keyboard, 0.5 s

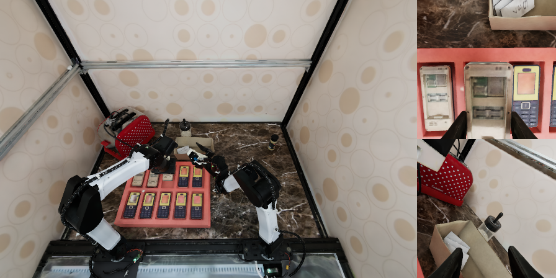R -65 728 545, -64 -3 77, 62 -61 49, 56. L -189 765 450, 5 94 33, 100 -4 -1, 48. Camera 885, 0 77 64, 100 0 0

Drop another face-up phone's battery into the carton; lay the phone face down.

R> d1 f8 w14 k3 e1 j3 L> a1 f15 s3 x11
